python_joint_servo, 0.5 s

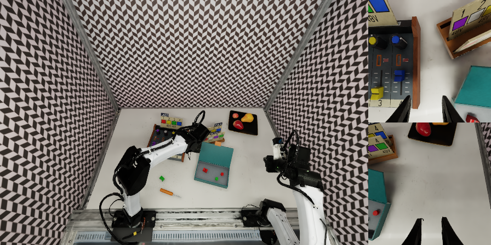R joints -18 40 44 -53 -12 -14, 215 -334 187, 65 0 -76, 0 -100 0, 24. L joints -47 104 82 -44 -22 -31, 335 31 129, 52 -3 -85, -19 -98 -9, 39. Camera -123 71 879, 64 0 -77, -1 -100 0
right.servo_j([-0.306, 0.695, 0.767, -0.933, -0.214, -0.241])
right.gripper.move(0.024)
left.servo_j([-0.828, 1.820, 1.433, -0.767, -0.392, -0.533])
left.gripper.move(0.039)

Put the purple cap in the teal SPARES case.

right.gripper.move(0.025)
left.servo_j([-0.399, 1.643, 1.232, -0.769, -0.132, -0.146])
left.gripper.move(0.040)
